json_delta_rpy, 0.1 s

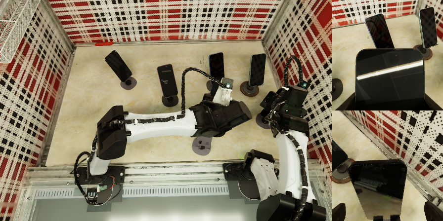R 222 -435 167, 59 -52 -61, -66 -75 0, 94. L 229 -174 218, 84 -28 -46, -32 -95 -1, 72. Camera -143 24 829, 47 0 -88, -2 -100 -2

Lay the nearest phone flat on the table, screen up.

{"left": {"position": {"x": 11.8, "y": -4.7, "z": -19.5}, "rotation": {"roll": 2.3, "pitch": 4.6, "yaw": -3.4}, "grip": 0.33}}
